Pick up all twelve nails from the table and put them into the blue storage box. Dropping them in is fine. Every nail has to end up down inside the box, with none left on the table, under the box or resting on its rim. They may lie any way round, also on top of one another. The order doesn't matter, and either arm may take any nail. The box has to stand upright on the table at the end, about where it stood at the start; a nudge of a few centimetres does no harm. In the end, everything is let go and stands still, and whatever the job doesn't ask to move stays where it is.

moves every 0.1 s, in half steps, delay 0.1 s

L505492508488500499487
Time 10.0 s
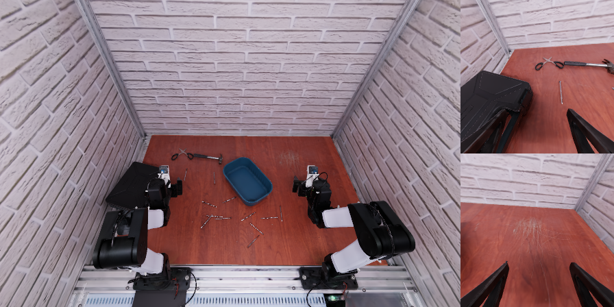C551 R594700376509535593599490494089 L433700374488542590599512508089

L509482515474500498487
L518474535456500497481
L527474550440498496488
L535514548418496494482
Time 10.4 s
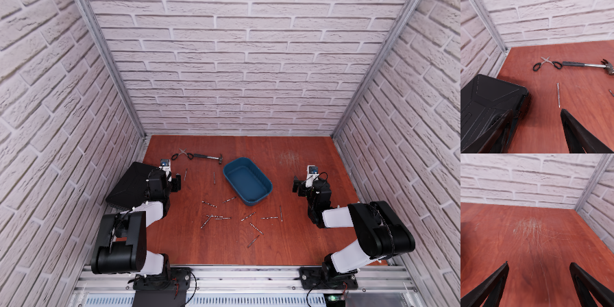C551 R594700376509535593599490494089 L437691384490555583599512504062

L536564533398496495487
L533604512386494494481
L530612498382494496487
L527594488392494497481
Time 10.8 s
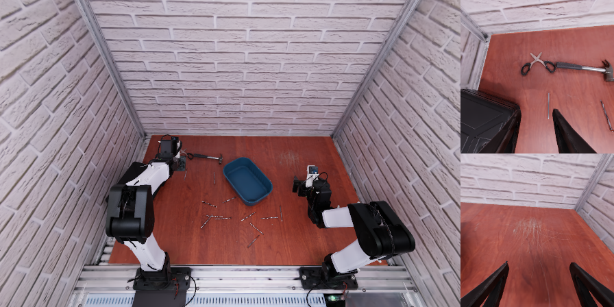C551 R594700376509535593599490494089 L443698397493584554600509499040

L525574482402496497488
L520552465420496497494
L517536457432498497500
L510524447450498499500
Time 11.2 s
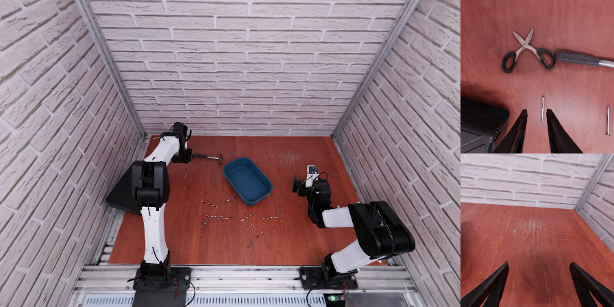C551 R594700376509535593599490494089 L446707402493597522600508497028

L507516450466498498500
L505512452476498498500
L504510468484498499500
L504508476488498499500
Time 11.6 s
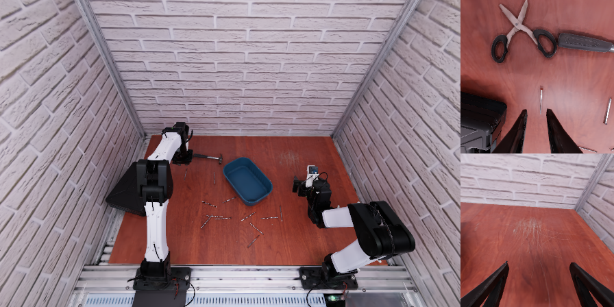C551 R594700376509535593599490494089 L446708398493599512600507496028

L503508480490498499500
L505506486492498499500
L505506492
L502506498
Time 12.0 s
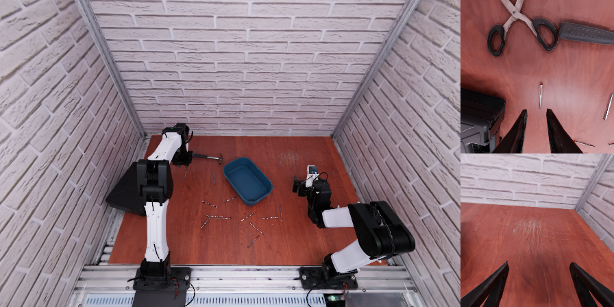C551 R594700376509535593599490494089 L447708396494599508600507497028

hold
L498500504
L500498504
L500496504
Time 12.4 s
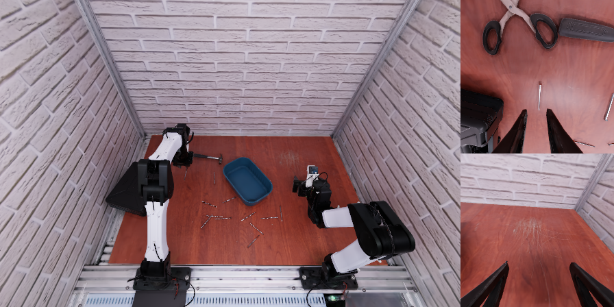C551 R594700376509535593599490494089 L447709396494600507600507497028

L498498504
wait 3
L503508488498502500500
L506516476498504500500
L504530468494504500500
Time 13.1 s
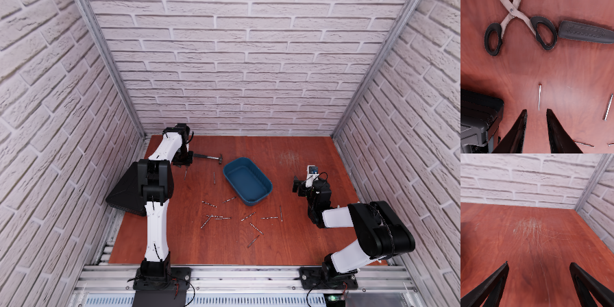C551 R594700376509535593599490494089 L447710395494600506600507497028

L506530468494506500500
L507512490
L506506502504504500500
L504506504
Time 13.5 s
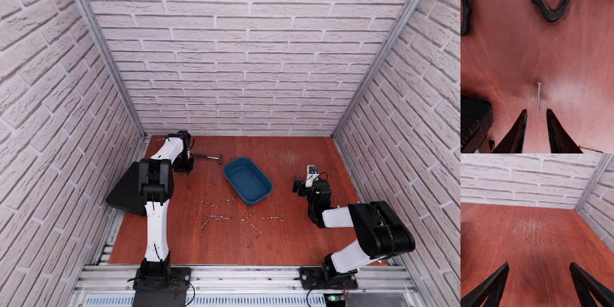C551 R594700376509535593599490494089 L447717391493600501600507496028

L502512502500504500500
L502520500
L502526496494504500500
L500530496494504502500
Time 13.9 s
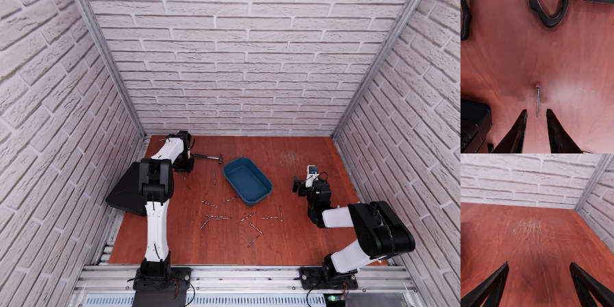C551 R594700376509535593599490494089 L447718392494600501600507496028

L500528496494504502500
L502520500
L502516500
L502516500
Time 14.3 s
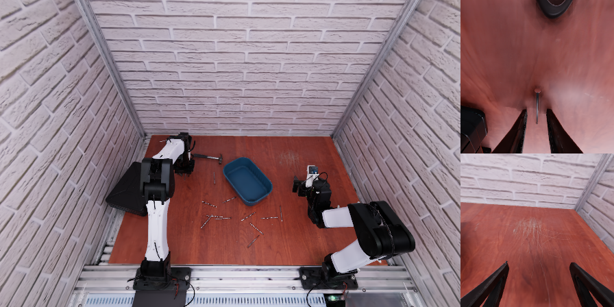C551 R594700376509535593599490494089 L447721391493600499600507496028

L502516500
L502516500
L502516500
L502516498
L502516498
L502516498
L502516498
L502514498
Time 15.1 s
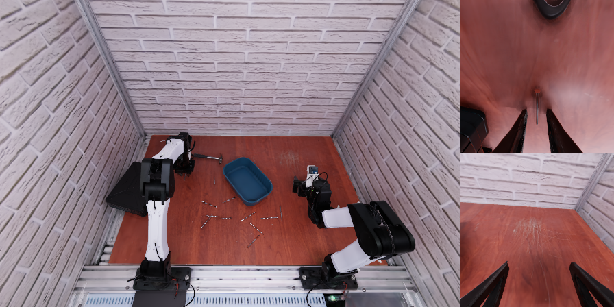C551 R594700376509535593599490494089 L447721391493600499600507495028

L502514498
L502514498
L502514498
L502514498
L502510498
L502506498
L502508498496500500477
L502508498496500500477
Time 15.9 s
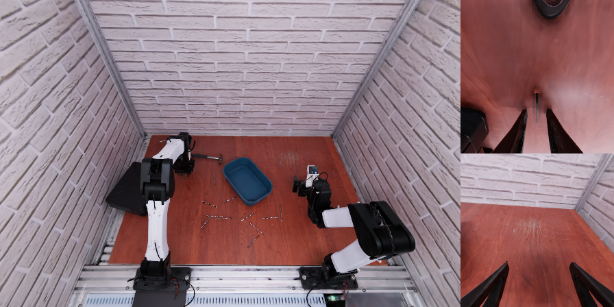C551 R594700376509535593599490494089 L448721392494600500600506494015

L496508496496500502490
L491506491
L493490491
L495476492
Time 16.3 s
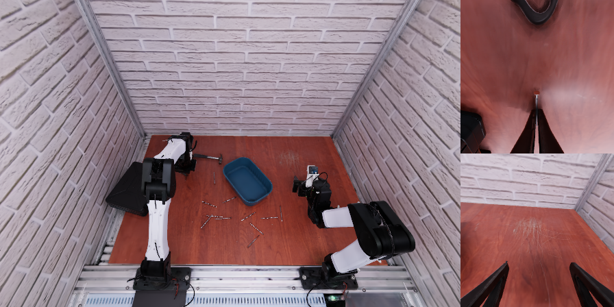C551 R594700376509535593599490494089 L449721392494600500600506493002

L507448490498498500500
L517420489500500498500
L547386485507504492500
L577358481513508487500
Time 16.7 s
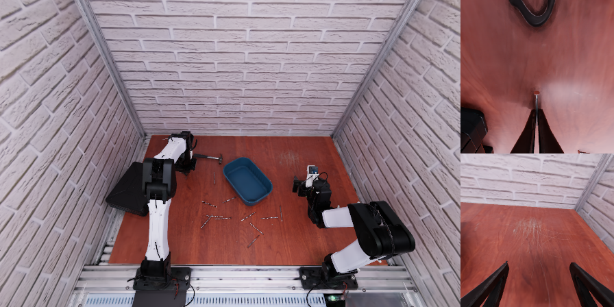C551 R594700376509535593599490494089 L451718392494600499599506492002

L614344474519510483500
L636332473526510478500
L648342472530508478500
L652362470526504478500
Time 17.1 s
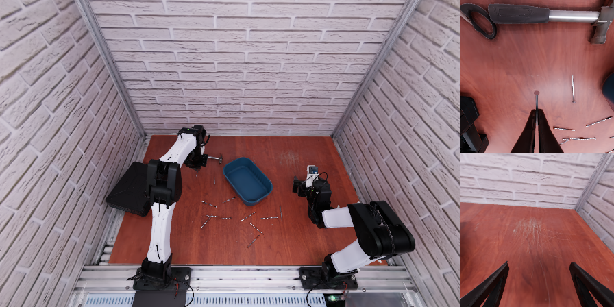C551 R594700376509535593599490494089 L472702390502600507598499481002

L652388470523502480500
L654402470523500480500
L654424470523500480500
L656436477525500480500
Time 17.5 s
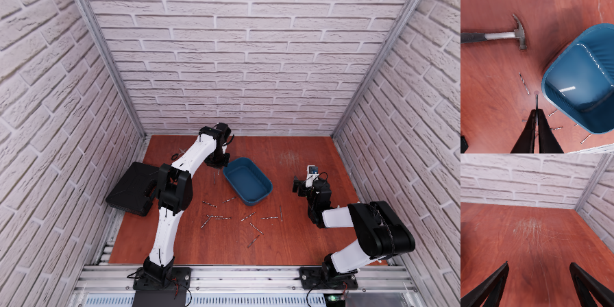C551 R594700376509535593599490494089 L499695384510599513596494473002

L637462487526498478500
L621490496525496480500
L574514505519494483500
L537528511515492489500
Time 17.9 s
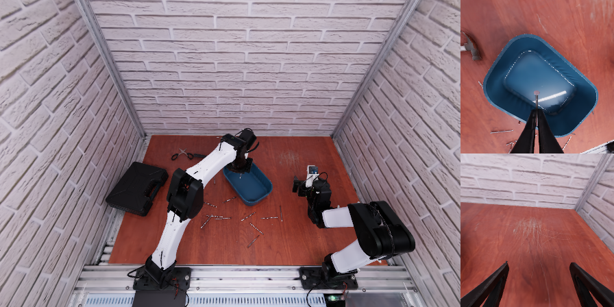C551 R594700376509535593599490494089 L522696378520596521593488466002

L511510519513490491500
L502486522513490493500
L500470522513492493500
L497468516510492495500
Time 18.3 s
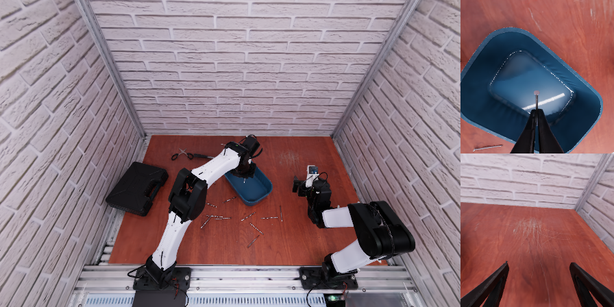C551 R594700376509535593599490494089 L524701379521595523594487467002

L493470512508492497500
L491472509506492498500
L491472507506494498500
L492474505504496498500
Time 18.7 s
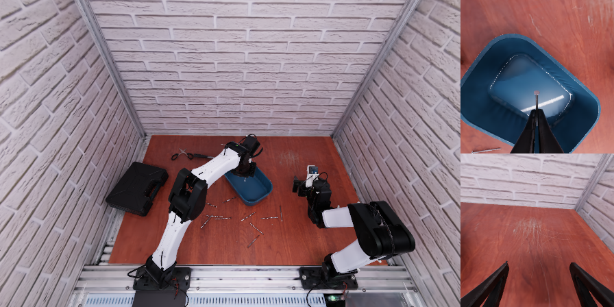C551 R594700376509535593599490494089 L524700380521595525594487469002

L494474504
L494474504
L496476502
L498482500
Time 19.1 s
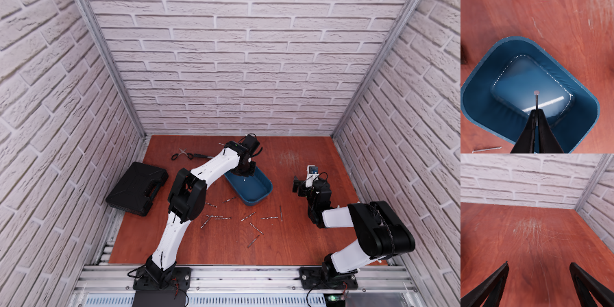C551 R594700376509535593599490494089 L524698381522594526594487470002

L498492500
hold
hold
hold
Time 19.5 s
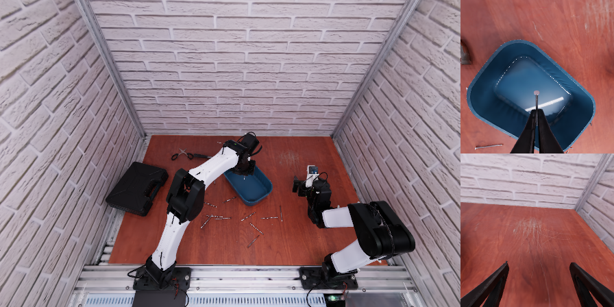C551 R594700376509535593599490494089 L523697381522594527594487470002

hold
hold
L502488502500498500526
L502476502498496500526
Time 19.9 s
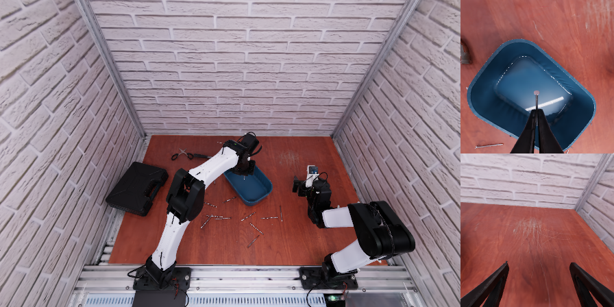C551 R594700376509535593599490494089 L523696381522594527594487470013

L486460503494492500514
L466458502488488499500
L420482501480482501500
L384504500474478502500
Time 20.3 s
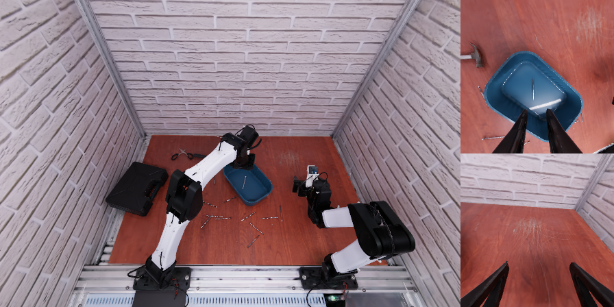C551 R594700376509535593599490494089 L517687384521594527596485477028

L360520498470476500500
L354524496470476498500
L364538495472476496500
L376556496474480496500
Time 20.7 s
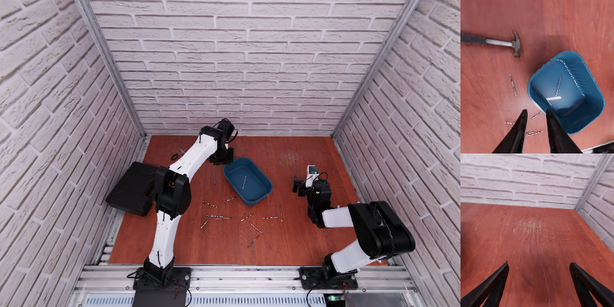C551 R594700376509535593599490494089 L493689388516596521599484496028

L424586491476484496500
L469604490478488497500
L507596492484492495500
L528588494486494495500
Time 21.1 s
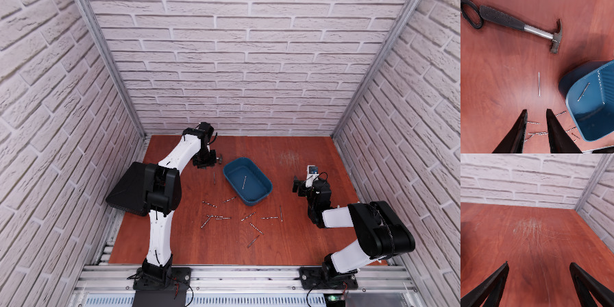C551 R594700376509535593599490494089 L480699388514598514598484508028

L526572494488496495500
L521556489490498495500
L517542487490500497500
L515538487490500497500
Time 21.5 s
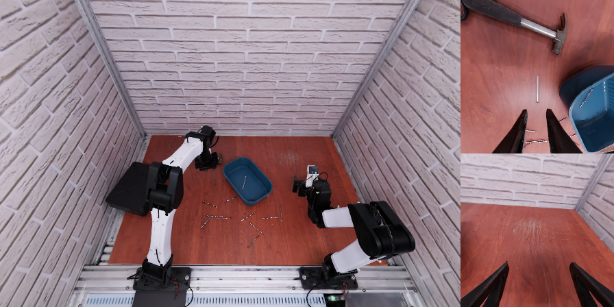C551 R594700376509535593599490494089 L482704389515598513598484510028

L513536487490500497500
L513536487490502497500
L511534487490502499500
L507528486492502499500
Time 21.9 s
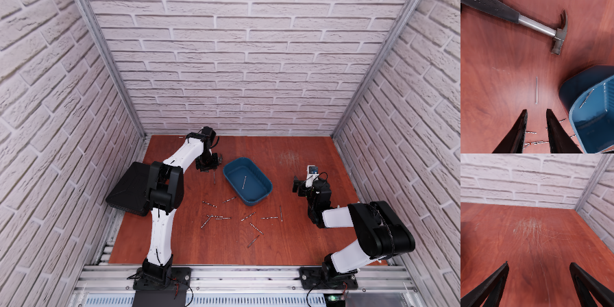C551 R594700376509535593599490494089 L483706388516598511598483510028

L505514492
L500502496
L500496502
L500496502
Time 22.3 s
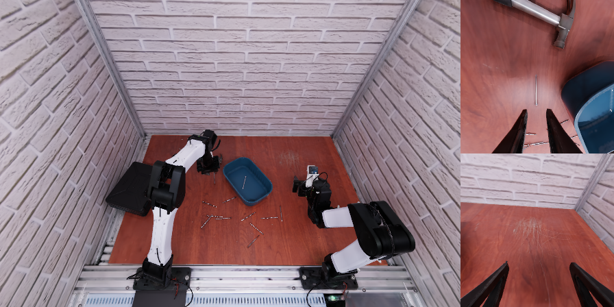C551 R594700376509535593599490494089 L484708387516598508598483510028

L498496502
L498496502
L500496502
L500496502
L498496502
L500496502
L500496502
L504518504496502502500
L508540505492502503500
L508552505490504503500
L508558501488504505500
L508546499492504503500
L508530503494504502500
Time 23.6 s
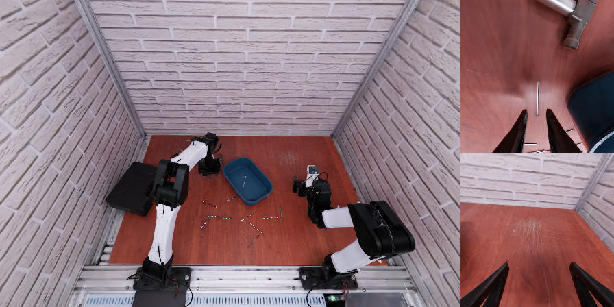C551 R594700376509535593599490494089 L484717387515599503598485511028

L506522500
L506520502496504502500
L504522500
L504524500
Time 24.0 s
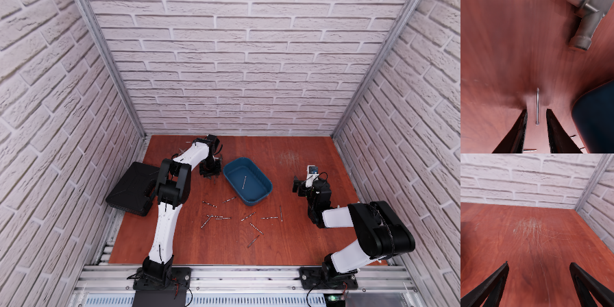C551 R594700376509535593599490494089 L485720388514599501598486511028

L502522498496504502500
L502522496496504502500
L502520496496504502488
L502520496496504502488
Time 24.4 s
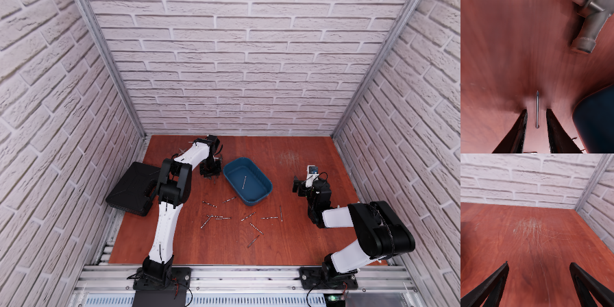C551 R594700376509535593599490494089 L485720388514599501598486511022

L502518496496504502483
L502518496496504502489
L502516496
L502514496
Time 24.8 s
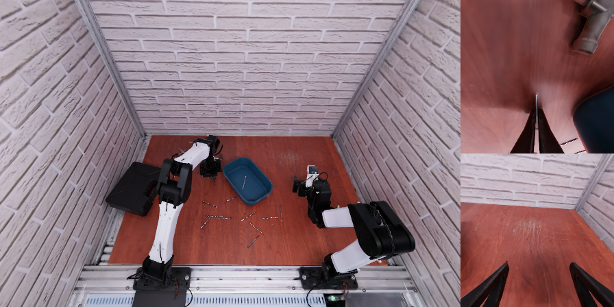C551 R594700376509535593599490494089 L485721388514599501599486510003

L501500490
L497486488
L493456480
L490428475
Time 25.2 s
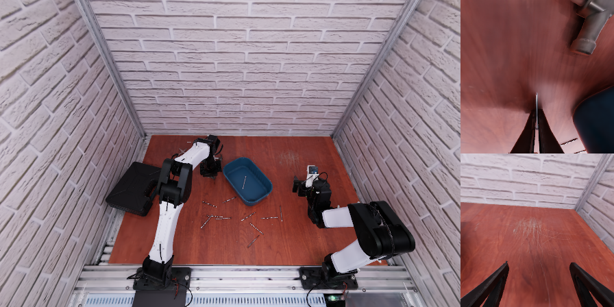C551 R594700376509535593599490494089 L485721388514599500599486509003

L486380463502506500500
L485332459508510499500
L503290462524524494500
L519274463535534492500
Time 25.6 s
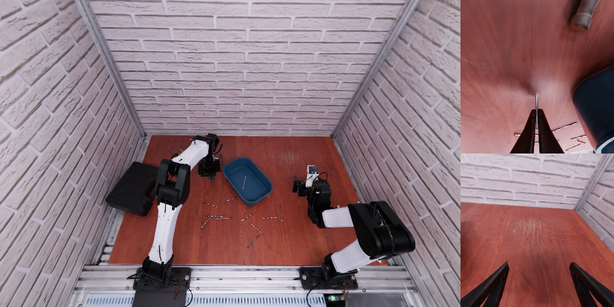C551 R594700376509535593599490494089 L484708383513599498599487505003

L572320467543548493500
L616376472544556495500
L645448484540552501500
L654488504538542501500
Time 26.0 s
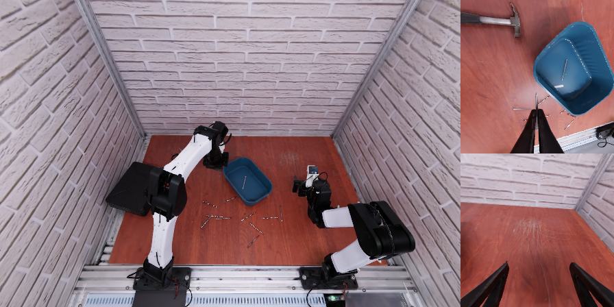C551 R594700376509535593599490494089 L502688376519598511595485474003

L632510527536530500500
L614530540534522500500
L566532539530512500500
L532522536528508498500
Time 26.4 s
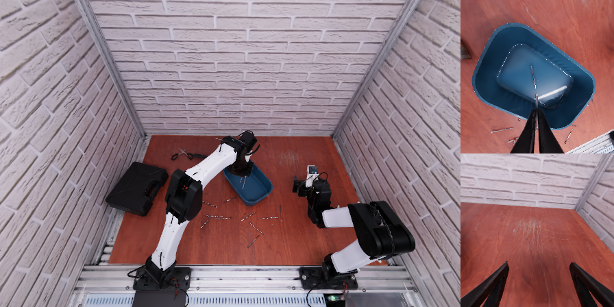C551 R594700376509535593599490494089 L523697375520596517589489456003

L508498533522502496500
L500480530518500495500
L500464528516498495500
L496466524514498495500
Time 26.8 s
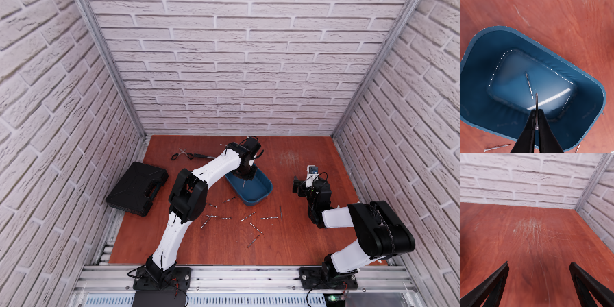C551 R594700376509535593599490494089 L525701377521596521588491453003

L495466520512496497500
L495466520512496497500
L493468516510496497500
L495470512508498497500
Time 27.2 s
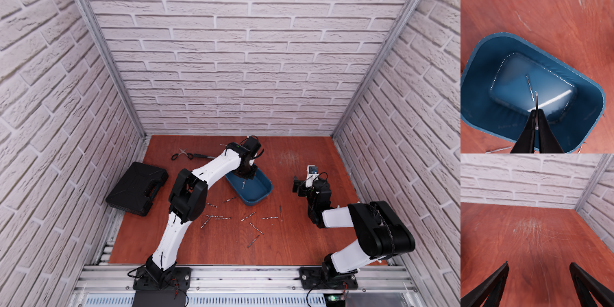C551 R594700376509535593599490494089 L525700379521595524588492453003

L495472508508498497500
L498476504506498496500
L500486500
hold
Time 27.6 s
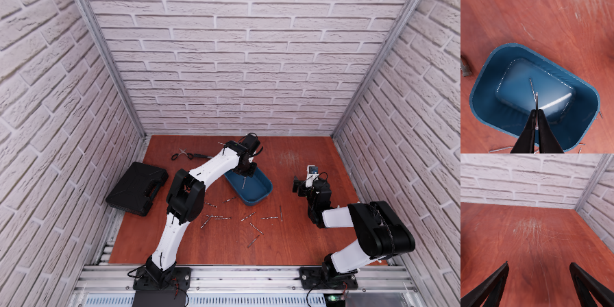C551 R594700376509535593599490494089 L524695380523593528588492454003

L498512496
L498514494
L500510496
L500508498
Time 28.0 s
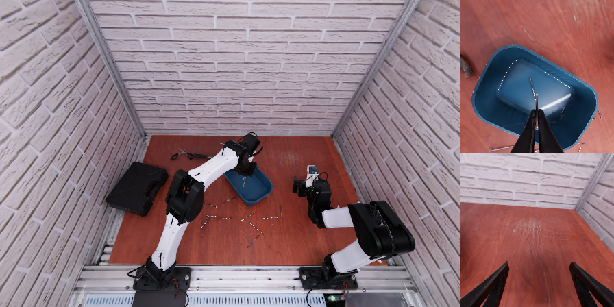C551 R594700376509535593599490494089 L524696380522593528588493454003

L500506498
L500504498
L500506498
L500506498
L500506498
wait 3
L500490498500504500525
L500474494502508500525
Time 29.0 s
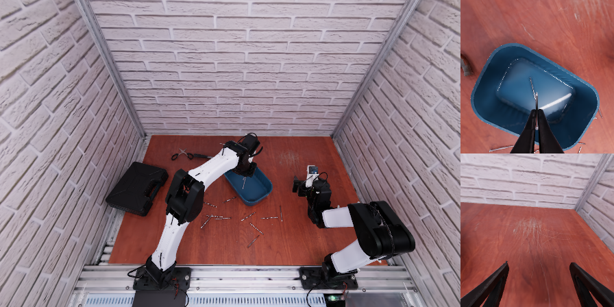C551 R594700376509535593599490494089 L524696379522594527588493454014

L500464466504514500514
L500452440508520501500
L495446395514530501500
L503440368522538498500
